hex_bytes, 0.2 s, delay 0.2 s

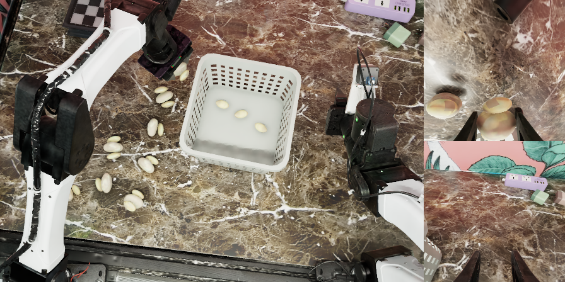R 266 766 364, 5 46 89, 100 -3 -4, 34. L -81 821 456, 23 97 10, 63 -23 74, 40. Camera 883, -1 94 33, 100 1 0

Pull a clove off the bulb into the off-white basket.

8337157658857F283FAB178C74C77A77E7977B1FFF
